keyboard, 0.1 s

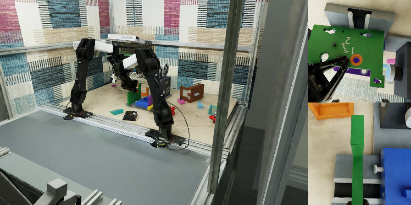R -132 471 1385, 34 74 58, 88 -2 -48, 10. L -194 413 1466, 58 69 -43, 47 15 87, 40. Camera 576, 0 37 93, 100 0 0

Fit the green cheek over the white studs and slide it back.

R> x10 L> d1 f2 s1
